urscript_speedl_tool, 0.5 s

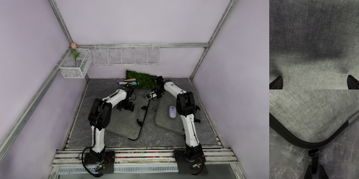R 166 852 606, -40 91 9, -46 -29 84, 9. L -71 821 450, -1 100 -3, 99 0 -15, 88. Camera 875, 0 77 64, 100 0 0

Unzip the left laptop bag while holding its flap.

speedl(in_tool([0.000, 0.002, -0.002, 0.00, -0.01, 0.00]), a=5) # right
rq_move(255) # right
speedl(in_tool([0.000, 0.000, 0.000, 0.00, 0.00, 0.00]), a=5) # left
rq_move(9) # left
